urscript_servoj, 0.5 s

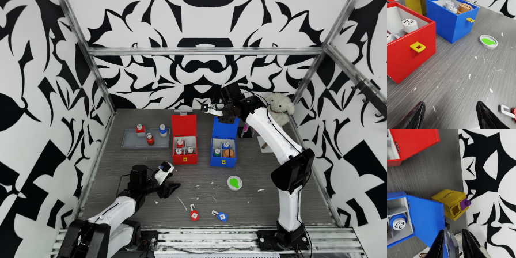R joints 29 118 127 -60 9 -59, 479 -70 261, 62 16 -76, 78 -13 61, 21. L joints -9 62 12 13 41 17, 232 150 73, 45 -76 -47, -80 -58 16, 64. Camera -128 72 892, 63 -1 -78, -1 -100 1
servoj([0.5029, 2.0633, 2.2184, -1.0483, 0.1618, -1.0358]) # right
rq_move(196) # right
servoj([-0.1657, 1.0758, 0.2103, 0.2257, 0.7112, 0.2977]) # left
rq_move(74) # left

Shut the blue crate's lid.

servoj([0.6023, 1.8047, 1.7995, -0.8793, 0.2704, -1.0289]) # right
rq_move(218) # right
